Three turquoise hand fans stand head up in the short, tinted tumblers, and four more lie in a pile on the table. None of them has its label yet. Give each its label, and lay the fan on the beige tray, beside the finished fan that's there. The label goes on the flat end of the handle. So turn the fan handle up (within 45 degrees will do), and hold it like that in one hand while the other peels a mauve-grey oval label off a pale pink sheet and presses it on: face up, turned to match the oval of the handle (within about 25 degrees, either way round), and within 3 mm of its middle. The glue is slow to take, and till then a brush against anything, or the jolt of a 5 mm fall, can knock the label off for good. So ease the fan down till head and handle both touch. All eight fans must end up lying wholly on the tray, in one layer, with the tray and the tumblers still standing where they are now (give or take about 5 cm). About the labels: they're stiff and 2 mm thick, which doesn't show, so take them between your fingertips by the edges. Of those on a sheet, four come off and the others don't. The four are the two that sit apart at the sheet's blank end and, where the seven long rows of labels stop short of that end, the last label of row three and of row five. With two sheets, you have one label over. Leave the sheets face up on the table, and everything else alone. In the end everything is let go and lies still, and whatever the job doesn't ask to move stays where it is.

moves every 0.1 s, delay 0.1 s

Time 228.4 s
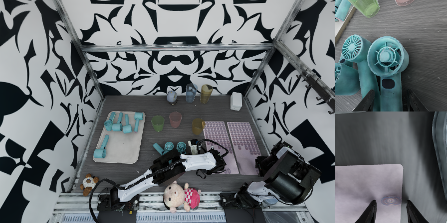C551 R629719317501600500496500400040 L525714341453564561588537530045

L495508508499497501500
L496506507499497501500
L497505505
L498504503
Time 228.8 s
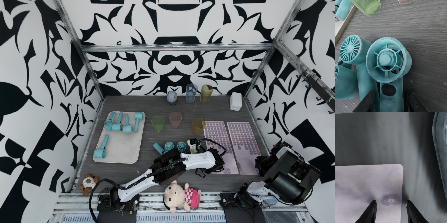C551 R629719317501600500496500400040 L524716342451563560587538531045

L499502503
L499501503
L499501503
L499501503499499499472
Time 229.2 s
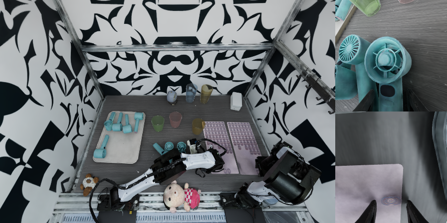C551 R629719317501600500496500400040 L524716342450563559587539531045

L498502502499499500472
L499502500499499500485
L500501499499500500487
L500501499499500500487
